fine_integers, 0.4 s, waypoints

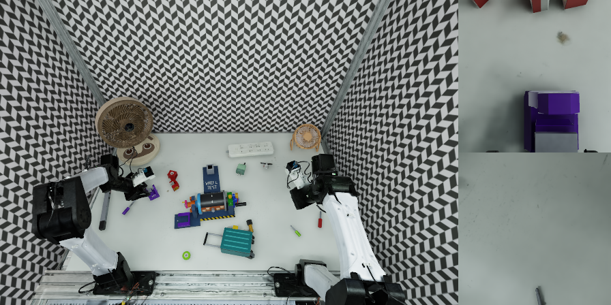R 248 -287 186, 38 18 -91, 43 -90 0, 0. L 346 317 55, 28 -42 -86, -87 -49 -5, 44. Camera -114 -60 871, 64 1 -77, 1 -100 -1
24811,-28747,18614,-29054,-6524,-6352,0,34627,31717,5482,24321,-14402,7019,4397

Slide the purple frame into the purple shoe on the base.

24877,-28776,18656,-29103,-6518,-6429,0,34232,31113,3482,24317,-14180,6466,4440
